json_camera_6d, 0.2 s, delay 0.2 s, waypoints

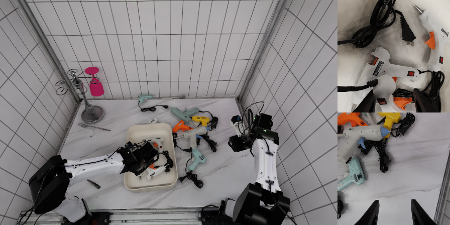R 311 141 822, -14 20 97, 96 -21 18, 47. L -117 249 871, 9 24 97, 76 -64 9, 55. Camera 891, -1 -65 -76
{"right": {"position": [0.311, 0.141, 0.822], "rotation": [-0.242, -0.956, 0.166, 0.961, -0.212, 0.180], "gripper": 0.047}, "left": {"position": [-0.117, 0.249, 0.871], "rotation": [-0.637, -0.730, 0.247, 0.765, -0.638, 0.088], "gripper": 0.055}}

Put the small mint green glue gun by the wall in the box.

{"right": {"position": [0.311, 0.140, 0.822], "rotation": [-0.242, -0.954, 0.176, 0.960, -0.209, 0.186], "gripper": 0.048}, "left": {"position": [-0.121, 0.167, 0.825], "rotation": [-0.643, -0.726, 0.243, 0.758, -0.649, 0.069], "gripper": 0.056}}
